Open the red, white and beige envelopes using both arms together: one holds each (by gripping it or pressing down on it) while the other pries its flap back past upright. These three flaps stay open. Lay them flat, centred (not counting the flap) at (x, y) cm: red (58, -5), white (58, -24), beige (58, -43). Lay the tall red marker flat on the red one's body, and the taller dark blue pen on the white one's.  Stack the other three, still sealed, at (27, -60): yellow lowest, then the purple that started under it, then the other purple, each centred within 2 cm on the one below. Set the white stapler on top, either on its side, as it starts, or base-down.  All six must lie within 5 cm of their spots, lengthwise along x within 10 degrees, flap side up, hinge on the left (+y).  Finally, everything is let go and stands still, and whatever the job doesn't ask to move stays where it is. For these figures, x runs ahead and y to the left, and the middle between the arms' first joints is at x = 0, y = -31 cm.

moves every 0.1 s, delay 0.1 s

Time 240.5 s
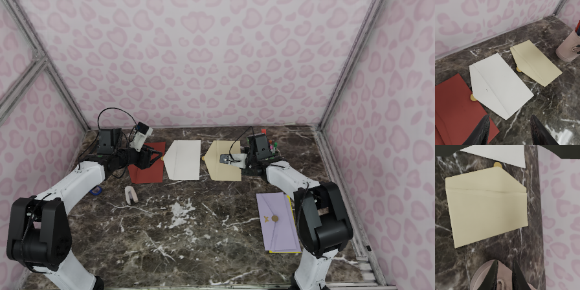C551 R526706392476573564513437577017 L440689391561556556575481437047

R508477509501519515507 L505502490500508500500
R508471510501521517510 L508507492498506499500
R508467510501522517506 L507507493497504499500
R509466510501523518509 L507508494496503499500
R510467509500524518507 L507507495496502499500
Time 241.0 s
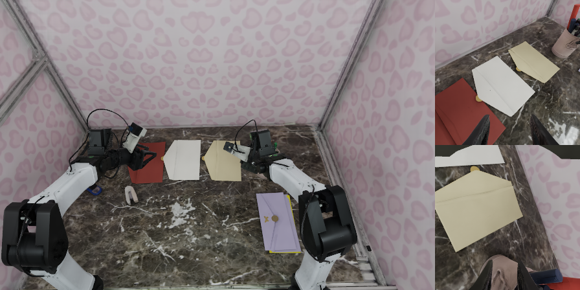C551 R529700392479572567541444572030 L438687389564553555571485431047

R512470509499524518510 L505507496496502499500
R514471509499524518507 L504506497497501499500
R516472509499523518510 L503505498
R518474508499523518507 L502505500
R520476509499523518506 L501505500
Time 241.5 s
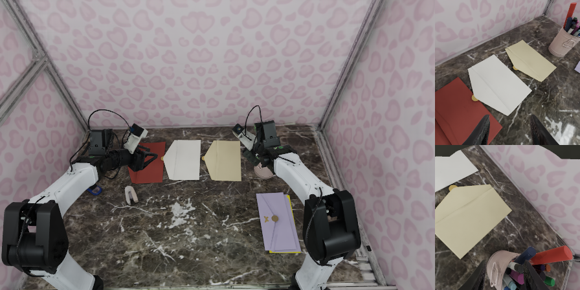C551 R533691394484571569570459559045 L439687388566554553570483430047

R522479510499523518500 L500504500
R522484510499522516500 L499504501
R520489510500520515500 L499503501
R516493510500516512500 L499503501
R510495509501511508500 L499503501
